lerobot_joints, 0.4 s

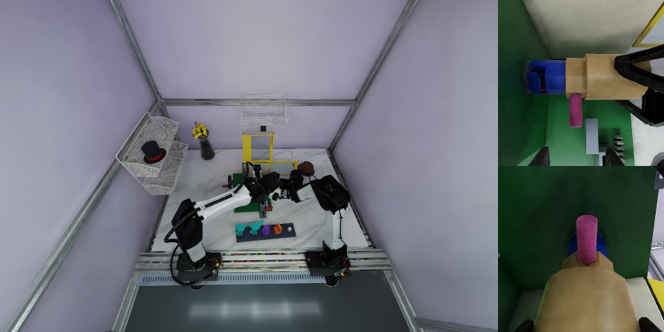R joints 20 122 51 67 -61 -84, 375 -13 122, 16 99 -4, 17 1 98, 65. L joints -56 97 84 -53 -35 -51, 297 32 193, 65 3 -76, 5 -100 0, 37. Camera -126 80 892, 62 -2 -78, -2 -100 1
{"right_j1.pos": 19.5, "right_j2.pos": 121.6, "right_j3.pos": 50.9, "right_j4.pos": 66.9, "right_j5.pos": -61.1, "right_j6.pos": -84.2, "right_grip.pos": 69, "left_j1.pos": -56.1, "left_j2.pos": 96.8, "left_j3.pos": 83.7, "left_j4.pos": -52.7, "left_j5.pos": -34.6, "left_j6.pos": -51.2, "left_grip.pos": 39}

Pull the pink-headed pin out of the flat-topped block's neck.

{"right_j1.pos": 19.5, "right_j2.pos": 121.6, "right_j3.pos": 50.9, "right_j4.pos": 66.9, "right_j5.pos": -61.1, "right_j6.pos": -84.2, "right_grip.pos": 55, "left_j1.pos": -56.2, "left_j2.pos": 96.7, "left_j3.pos": 83.6, "left_j4.pos": -53.2, "left_j5.pos": -35.0, "left_j6.pos": -51.1, "left_grip.pos": 38}
